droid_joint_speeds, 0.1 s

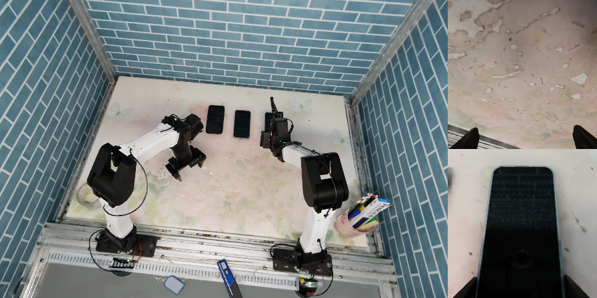R joints 16 115 65 3 9 10, 484 -197 25, 68 3 -73, 3 -100 -1, 74. L joints -28 107 80 -67 13 -73, 266 120 73, -17 -16 -97, 70 -71 -1, 89. Camera -128 -24 988, 48 3 -88, 10 -100 2

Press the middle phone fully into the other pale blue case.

[0.00, 0.17, 0.07, -0.07, -0.01, -0.01, 0.32, 0.00, 0.00, 0.00, 0.00, 0.00, 0.00, 0.04]
